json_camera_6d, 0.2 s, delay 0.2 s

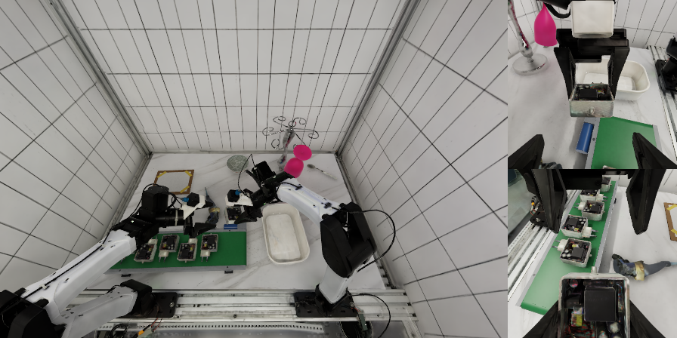R -67 167 688, -77 55 31, -26 -72 64, 59. L -153 163 653, 89 6 45, 26 73 -63, 82. Camera 800, 0 -65 -76
{"right": {"position": [-0.067, 0.167, 0.688], "rotation": [-0.575, -0.417, -0.704, -0.262, -0.721, 0.641], "gripper": 0.059}, "left": {"position": [-0.153, 0.163, 0.653], "rotation": [0.365, -0.681, -0.635, 0.264, 0.729, -0.631], "gripper": 0.082}}

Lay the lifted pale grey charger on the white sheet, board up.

{"right": {"position": [-0.066, 0.166, 0.691], "rotation": [-0.580, -0.413, -0.702, -0.255, -0.727, 0.638], "gripper": 0.045}, "left": {"position": [-0.152, 0.165, 0.652], "rotation": [0.365, -0.685, -0.630, 0.268, 0.726, -0.634], "gripper": 0.082}}
